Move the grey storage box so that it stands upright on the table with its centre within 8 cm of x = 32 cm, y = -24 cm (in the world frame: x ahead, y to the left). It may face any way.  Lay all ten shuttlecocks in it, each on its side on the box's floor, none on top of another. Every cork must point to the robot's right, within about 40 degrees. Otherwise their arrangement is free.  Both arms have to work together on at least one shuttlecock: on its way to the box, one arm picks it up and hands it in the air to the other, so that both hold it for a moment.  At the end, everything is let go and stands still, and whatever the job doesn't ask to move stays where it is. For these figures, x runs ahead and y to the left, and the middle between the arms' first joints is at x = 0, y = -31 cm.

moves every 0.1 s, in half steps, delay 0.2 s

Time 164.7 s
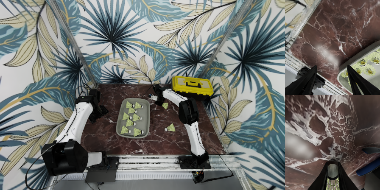C551 R546704376513597521549475583024 L430663324492599512571498571074

R508490486494500498490
R510462482492496499490
R527458457486488498490
R542458437482480501490
R556458420481476503490
R543456436488480503490
R536458441491478507490
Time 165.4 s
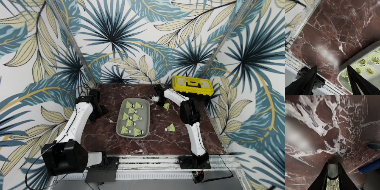C551 R552703368513598513544483588024 L430663324492599512571498571074

R536468437490474509490
R543478419485470509490
R530478439490476509490
R532480446493476510490
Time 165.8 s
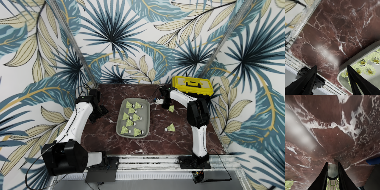C551 R560700357509599505533493594024 L430663324492599512571498571074

R532486444493474512490
R528502445491476511490
R516508461493480510490
R503510482499486508490
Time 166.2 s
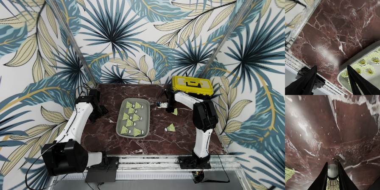C551 R565700349506600500525499597024 L430663324492599512571498571074

R496508490501490507490
R494502489500494504522
R496496490501496503522
R498494488499498502516
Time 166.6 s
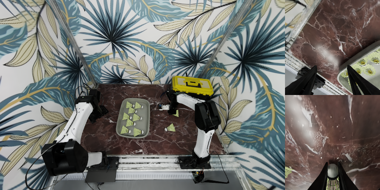C551 R566703349503600500521499598029 L430663324492599512571498571074

R498494484
R498494484
R499494482
R499458482498500504500
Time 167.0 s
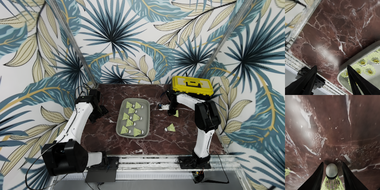C551 R566703349503600501520499598045 L430663324492599512571498571074

R499422482497502507500
R501388483498508519500
R501362487503514534500
R503394482498554530500
R502436475489592521500
R493474471479622513500
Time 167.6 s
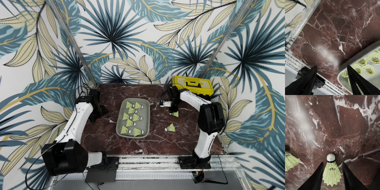C551 R567688351492600504528498596045 L430663324492599512571498571074

R489486474474638511500
R490486478475648509500
R491486481475654507500
R493486486477656508500
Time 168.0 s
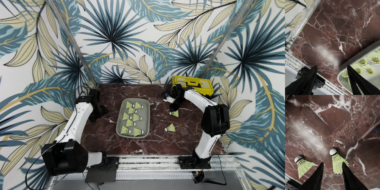C551 R565686350489599501577507563045 L430663324492599512571498571074

R492486488478658506500
R492486488478658506500
R494486489478658506500
R494488489479658504500
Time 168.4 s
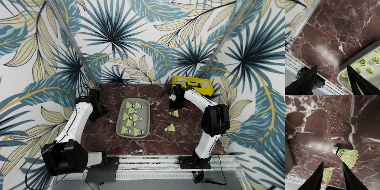C551 R564686352488599500598512485045 L430663324492599512571498571074

R496488490477658503500
R496488490477658503500
R496488490477658503500
R498488490477660503500
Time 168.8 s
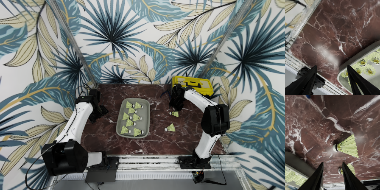C551 R565686353486599500568509428045 L430663324492599512571498571074

R498488490478660501500
R499488491485616500500
R499488491489574500500
R499488491494538498500
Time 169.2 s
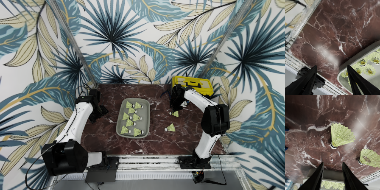C551 R566686354484599500504500400045 L430663324492599512571498571074

R499488491498520499500
R499488491499512497500
R499488491499508497500
R499488491
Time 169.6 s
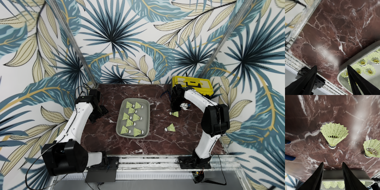C551 R566686354484599500489498401045 L430663324492599512571498571074

R499488491
R499488491
R499488491
R499488491
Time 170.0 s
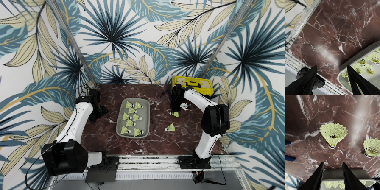C551 R566686354484599500488498401045 L430663324492599512571498571074

R501488492
R504488495
R505490498
R504492500
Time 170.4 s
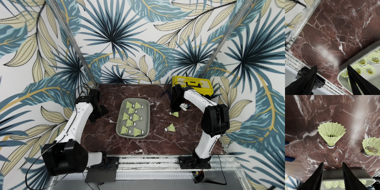C551 R566686353485599499487497401045 L430663324492599512571498571074

R504492500
R504492500
R504492500
R504492500
R504492500
R503492499
R503496499
hold
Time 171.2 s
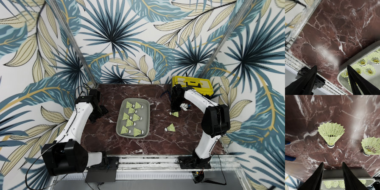C551 R566685353485599500487498401045 L430663324492599512571498571074

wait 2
R516522504500502500500
R531542509500506500500
R524570510500508500500
R514592508500508500500
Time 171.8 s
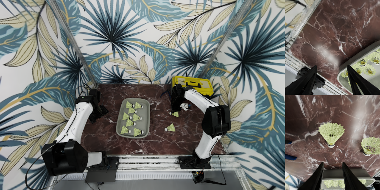C551 R567685353485599501486499401045 L430663324492599512571498571074

R501578509
R493574510
R493570510
R493568506
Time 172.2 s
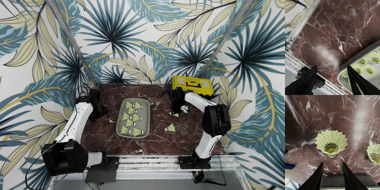C551 R569693354485599502483499401045 L430663324492599512571498571074

R494566499
R494558498
R494550498
R495546496
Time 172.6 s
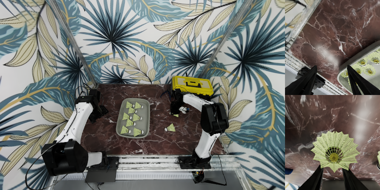C551 R568699355485599503483501402045 L430663324492599512571498571074

R496546494494500499500
R498544490494500499466
R500540489492500499466
R500536489492500499482
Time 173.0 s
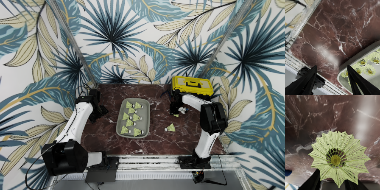C551 R568701356485599504483502402030 L430663324492599512571498571074

R500536489492500499489
R500536489492500499489
R500536489492500499489
R500508489492500499490
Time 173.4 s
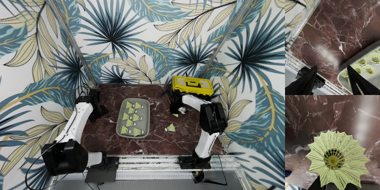C551 R568701356485599504483502402024 L430663324492599512571498571074

R500480489492500499490
R500456489493492497490
R499436491497484497490
R501434492501468494490
R503438488504456491490
R500442489505446489490
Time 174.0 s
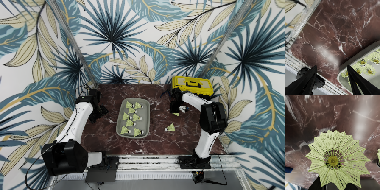C551 R567693355487599502489500401024 L430663324492599512571498571074

R499446491505442489490
R492448492505440489490
R488450493507440488490
R479454493507440488490
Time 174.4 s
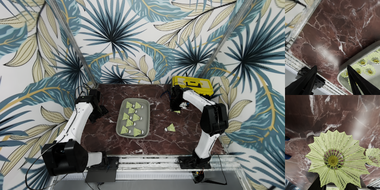C551 R566687355491600501515502401024 L430663324492599512571498571074

R475458493507438488490
R470462498507440488490
R470470498505440487490
R468478499505440487490
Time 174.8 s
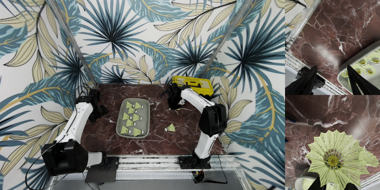C551 R561682354495600502539504408024 L430663324492599512571498571074

R466486498504440486490
R465496500503442484490
R464502502503442484490
R464510502501442483490
